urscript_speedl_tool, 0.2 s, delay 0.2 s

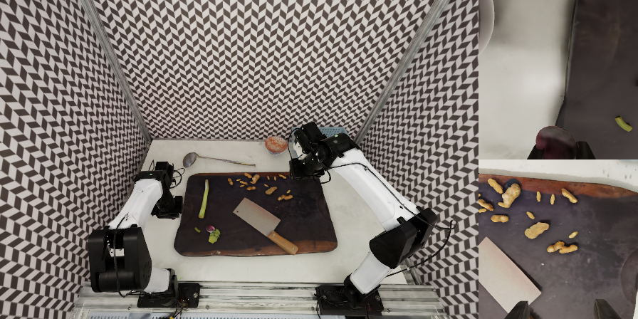R 216 626 446, -9 94 33, 99 5 15, 50. L -244 758 347, 0 100 1, 99 0 10, 23. Camera 865, 1 77 63, 100 -1 0

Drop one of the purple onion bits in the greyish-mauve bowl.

speedl(in_tool([0.000, 0.000, 0.000, 0.00, 0.00, 0.00]), a=5) # right
rq_move(122) # right
speedl(in_tool([0.089, -0.084, 0.002, 0.00, 0.00, -0.24]), a=5) # left
rq_move(255) # left
